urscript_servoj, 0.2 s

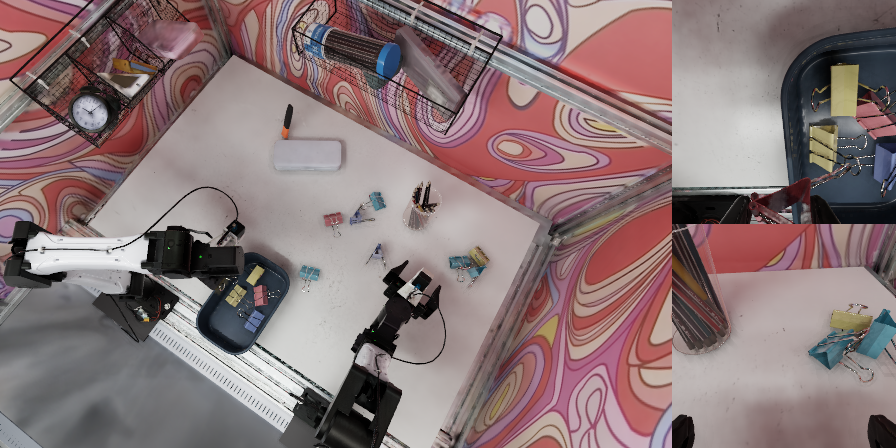R joints 3 98 24 53 10 3, 408 -309 72, 93 -12 -34, -13 -99 1, 94. L joints -56 83 72 -78 -8 -50, 156 117 145, 12 6 -99, -8 -99 -7, 30. Camera 156 -215 1037, 26 16 -95, 53 -85 0
servoj([0.0565, 1.7126, 0.4246, 0.9325, 0.1750, 0.0540]) # right
rq_move(0) # right
servoj([-0.9734, 1.4433, 1.2514, -1.3615, -0.1433, -0.8668]) # left
rq_move(173) # left

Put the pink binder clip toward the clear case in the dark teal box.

servoj([-1.0803, 1.4440, 1.2877, -1.3791, -0.0315, -0.9242]) # left
rq_move(255) # left
